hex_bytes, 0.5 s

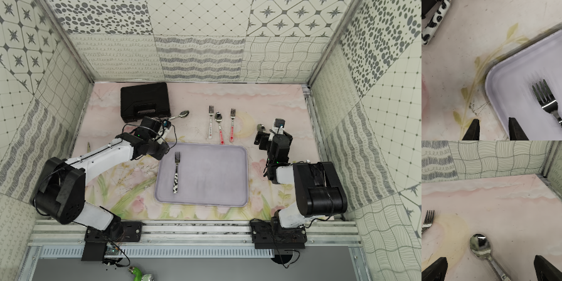R 272 831 502, 11 36 93, 99 1 -12, 87. L -195 855 437, 14 89 44, 86 11 -50, 28. Camera 929, 2 88 48, 100 -2 0

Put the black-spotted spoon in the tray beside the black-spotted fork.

8008008008008008000009594DF8D671C834BF7AD2
